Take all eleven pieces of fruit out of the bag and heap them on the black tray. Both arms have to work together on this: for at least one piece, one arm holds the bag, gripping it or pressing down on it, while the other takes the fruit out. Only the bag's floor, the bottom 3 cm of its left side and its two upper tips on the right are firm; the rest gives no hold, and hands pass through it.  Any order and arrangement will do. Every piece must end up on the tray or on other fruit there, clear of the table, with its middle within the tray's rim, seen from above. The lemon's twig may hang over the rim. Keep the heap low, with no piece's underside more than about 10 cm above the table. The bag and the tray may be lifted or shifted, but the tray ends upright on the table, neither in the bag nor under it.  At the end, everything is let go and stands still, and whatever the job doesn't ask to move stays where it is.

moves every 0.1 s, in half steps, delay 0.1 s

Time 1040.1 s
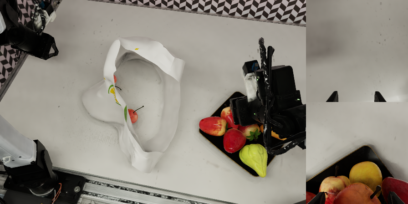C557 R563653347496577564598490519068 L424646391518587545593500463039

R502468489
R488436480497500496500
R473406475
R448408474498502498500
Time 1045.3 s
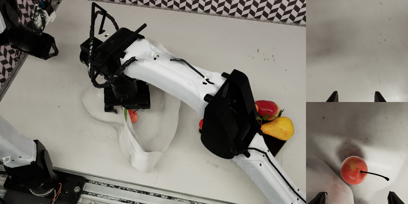C557 R485657344504600507600496508068 L424646391518587545593500463039

R490492502504456499500
R482518512504452501500
R485548515504450501500
R492576512502460498500
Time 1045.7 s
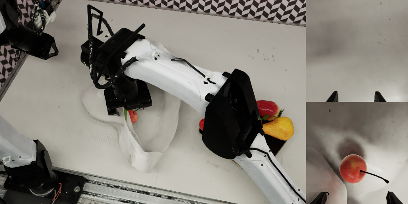C557 R485658344503600507597495525065 L424646391518587545593500463039

R498590511500470498500
R491568514502482502500
R489554515503488504500
R490534510503492504495
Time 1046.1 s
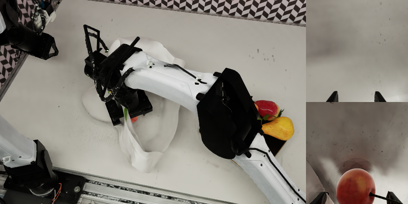C557 R485669344504600507592493538065 L424646391518587545593500463039

R495522505502494502495
R499516504500496502490
R500514502500496500490
R504514499500496498490
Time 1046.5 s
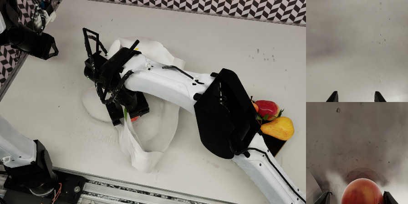C557 R484671345502600508592495539055 L424646391518587545593500463039

R504512499500496498490
R504510499500498498490
R502506502500498500490
R502504502500500500490
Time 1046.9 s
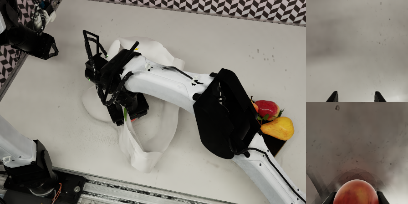C557 R484672345503600508591494540041 L424646391518587545593500463039

R502502502500500500490
R502502500500500500490
R502502500500500500495
R504502499500500498495
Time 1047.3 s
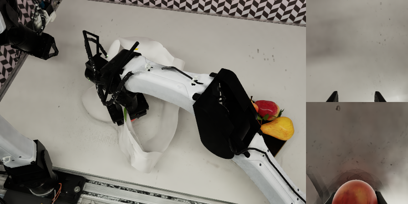C557 R484672345503600508591494541039 L424646391518587545593500463039

R504480499500500498495
R504456497500500498505
R524432489
R543412479502498498500
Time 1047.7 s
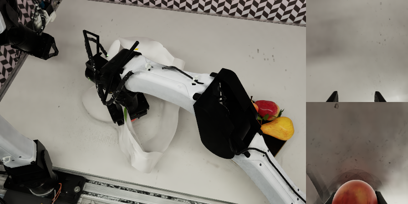C557 R484671345503600507591494541039 L424646391518587545593500463040

R563410469505494497500
R573400467510492498500
R568406472515490501500
R563418479516488501500
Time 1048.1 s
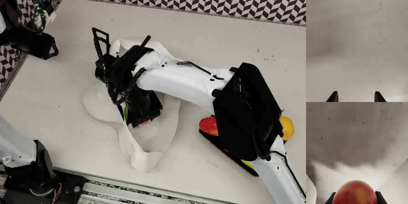C557 R496664339509600505590490543039 L424646391518587545593500463040

R565434479518488498500
R565442481518488498500
R569444478518488498500
R567442480520488500500
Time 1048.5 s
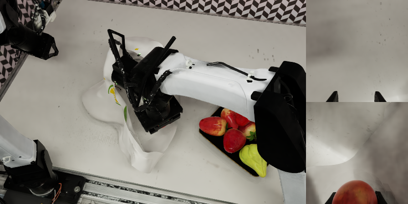C557 R508658333512599509587486548039 L424646391518587545593500463040

R566442483518490500500
R568446482516490499500
R569450480514492499500
R571454478512492498500
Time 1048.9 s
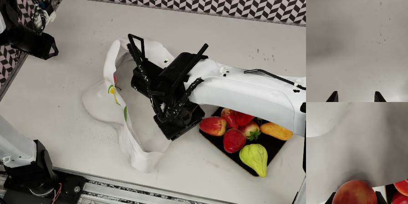C557 R520654327513598513584482552039 L424646391518587545593500463040

R575454477508494498500
R577456478506494499500
R581458478502496498500
R586460483500496498500
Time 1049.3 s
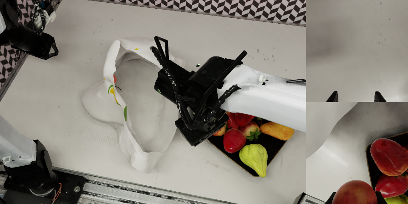C557 R532650323514598515582480553039 L424646391518587545593500463040

R587460489497496496500
R588462491495496497500
R581464498494494499500
R572466504494494499500
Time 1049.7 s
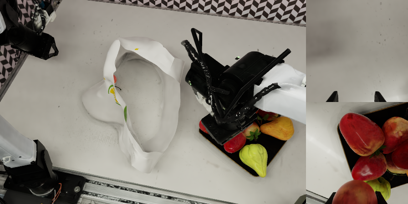C557 R547647323516598513583480552039 L424646391518587545593500463040

R562470506494492501500
R547474503496492501500
R528476498498490502500
R522476498498492502500
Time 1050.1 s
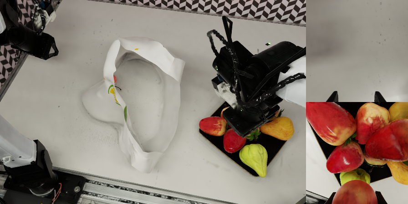C557 R557645325517598509583480552039 L424646391518587545593500463040

R520476498500494502500
R520476500
R516474501
R515474501503496504500
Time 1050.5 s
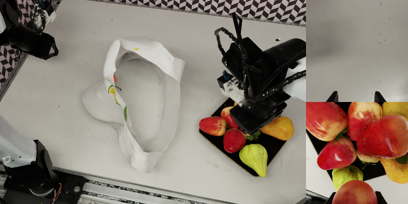C557 R561644326518598508582481554039 L424646391518587545593500463040

R515474501503496504500
R513474504503496504500
R509474502503496505500
R502474502505498505500
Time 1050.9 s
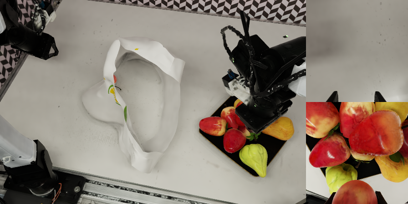C557 R564644327518598507582481555039 L424646391518587545593500463040

R498474500505498505500
R496474499505498505500
R496474499505498505500
R496474499507500505500
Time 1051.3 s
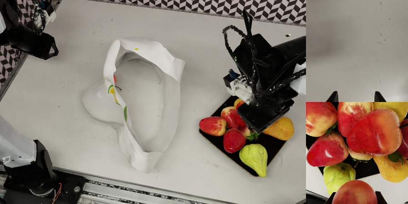C557 R565644327518598507581482556039 L424646391518587545593500463040

R496474499507500505500
R494476501507500505500
R494482501
R496492501
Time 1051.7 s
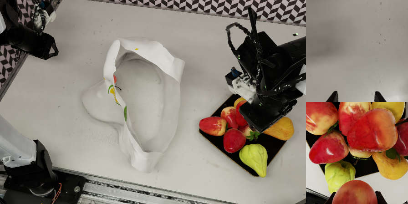C557 R565641327516598509581482555039 L424646391518587545593500463040

R498498500
hold
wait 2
R482512510502512500500
R465526517502522498500
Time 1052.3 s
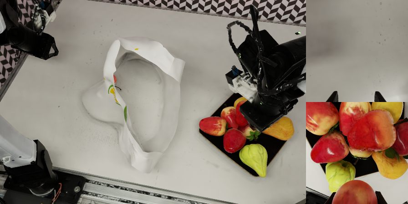C557 R564641326516598509582482555039 L424646391518587545593500463040

R446544527502534498500
R436558535500544500500
R449568533502542500500
R462572526504536501500
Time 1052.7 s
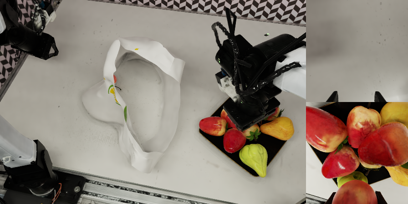C557 R557647329518598505588482544039 L424646391518587545593500463040

R479564516505522503500
R489560506502514502500
R494546501500506500514
R496532501500504498512
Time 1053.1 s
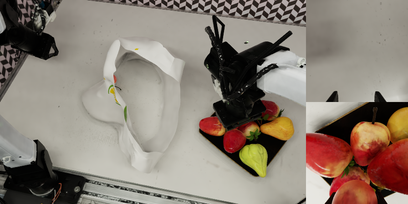C557 R554654332517598506593482533041 L424646391518587545593500463040

R498524498497502496508
R501522494
R500522492495500497500
R500522492
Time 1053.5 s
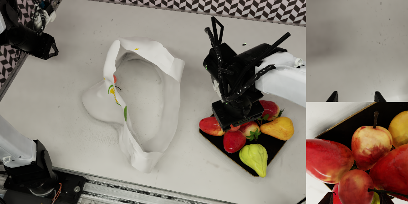C557 R553655332516599506594483531050 L424646391518587545593500463040

R500500492
R499474494
R493432495502494502500
R487398496509490504500
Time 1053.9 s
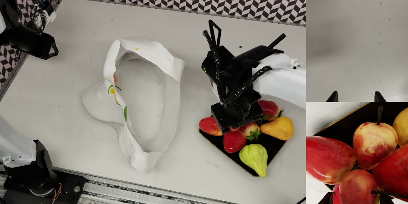C557 R553655331517598505593482532050 L424646391518587545593500463040

R460382486516482511500
R439380471522476516500
R425408464524474516500
R424438466522478516500
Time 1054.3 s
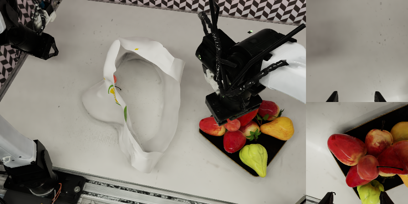C557 R544640330510598515590485540050 L424646391518587545593500463040

R429460473521482514500
R425470491524484516500
R418472506528484519500
R416472517530484518500
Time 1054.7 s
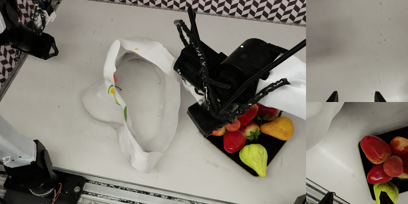C557 R532636324502598522585487551050 L424646391518587545593500463040

R413478526531484520507
R408486531531484520508
R407492535529484521505
R405500544528480519500
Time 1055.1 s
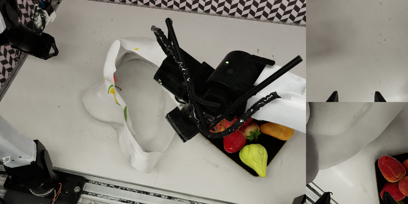C557 R519635324490594532580488559057 L424646391518587545593500463040

R406504548526478519500
R406508551526478519500
R412514559526476519506
R417518566524476520506
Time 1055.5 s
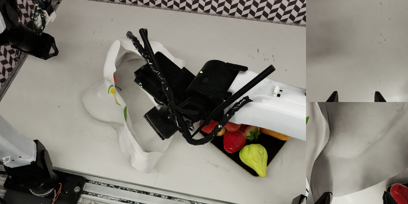C557 R506638329480590539575489565059 L424646391518587545593500463040

R422520571524474520500
R433524581523476522500
R444524589521476522500
R453524593521478522500
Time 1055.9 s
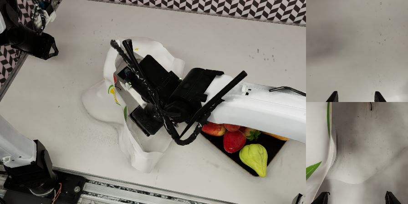C557 R496645337470585542568488573063 L424646391518587545593500463040

R455522593518478521500
R460520584518478519500
R464514575516480517500
R468504564516482517500
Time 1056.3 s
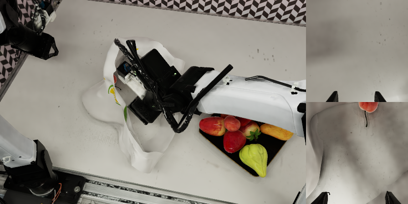C557 R493653349462582543563489577063 L424646391518587545593500463040

R471490549515486515500
R474486544515490513500
R476484542513492514500
R480488543513494512500
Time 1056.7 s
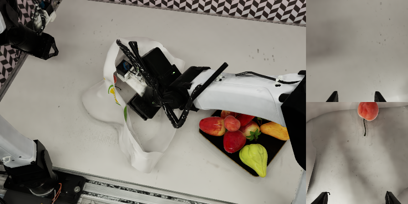C557 R490657354457580543559489580063 L424646391518587545593500463040

R482488544510494510500
R482484544512494510500
R480480543513494512500
R482478542513496512500
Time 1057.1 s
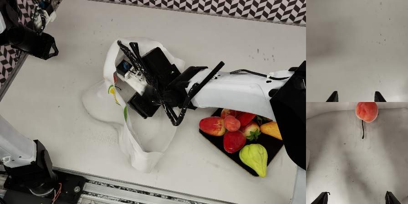C557 R490659357456579542558489581063 L424646391518587545593500463040

R482478540511496512500
R483476536510496510500
R486474529510498510500
R487472525510498508500
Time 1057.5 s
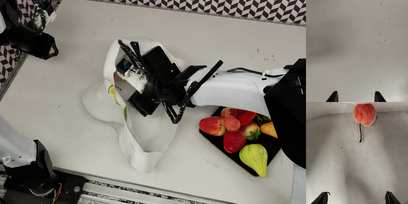C557 R489660359454578542557489581063 L424646391518587545593500463040

R487474525510498508500
R489474525510498508500
R490476522508498509500
R493486516505500505500
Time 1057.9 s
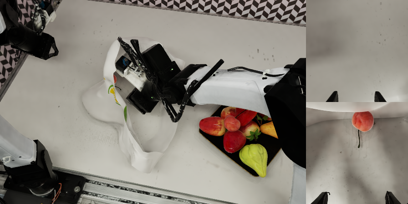C557 R488658361452576544557489581063 L424646391518587545593500463040

R495494507
hold
hold
R499504496
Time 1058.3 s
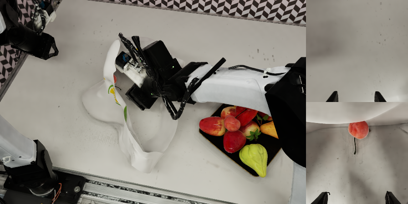C557 R488657362451574546557488581063 L424646391518587545593500463040

R502502498
hold
R482504514495500497500
R460506526491498494500
R443512542484498493500
R444524544477496488500
R457532531475496487500
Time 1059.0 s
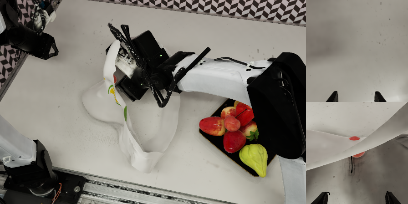C557 R479656370451575544557489582063 L424646391518587545593500463040

R464546526473496487500
R469556520471496489500
R471556520474496491500
R478568515478498492500
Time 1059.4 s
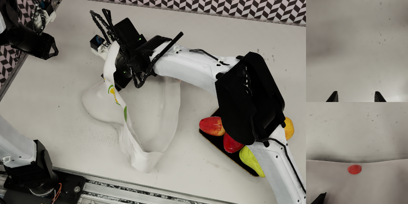C557 R468659378451579537554494584063 L424646391518587545593500463040

R484576509482498491500
R488568502484500493500
R490556500489500494500
R499534494491500496495
